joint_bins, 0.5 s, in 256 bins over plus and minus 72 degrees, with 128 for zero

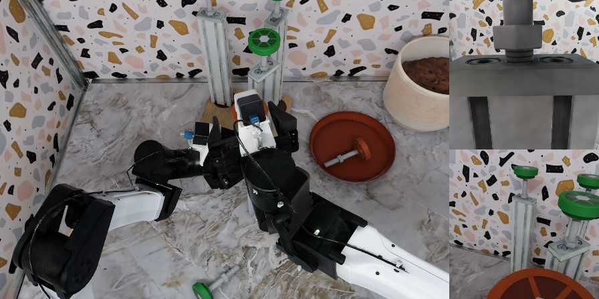R joints 55 88 74 8 38 2, 353 16 369, 96 27 -9, 28 -96 5, 87. L joints -22 112 53 79 63 -18, 352 6 247, 7 -98 16, -100 -7 0, 61. Camera 0 -10 853, 51 10 -85, 6 -100 -8

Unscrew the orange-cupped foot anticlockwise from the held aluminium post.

136 156 163 105 179 143 242 128 128 128 128 128 128 56
